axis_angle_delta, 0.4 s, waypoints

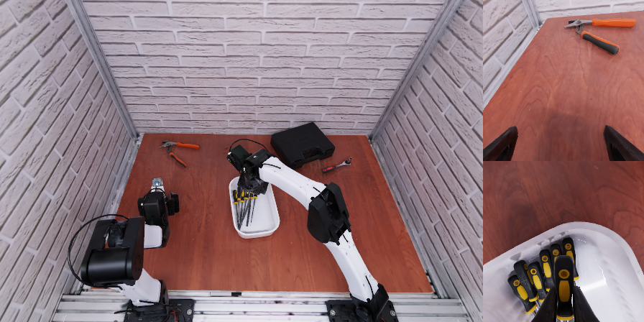R 406 14 70, 30 -6 -95, -32 -95 -4, 14. L 371 373 55, 83 30 -47, 24 -95 -19, 85. Camera -118 66 886, 63 0 -78, 0 -100 1

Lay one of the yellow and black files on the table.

right position: -3.0 -2.8 4.4; rotation: -0.58 0.80 0.12 1.7; gripper: 0.0
left position: 0.0 0.0 0.0
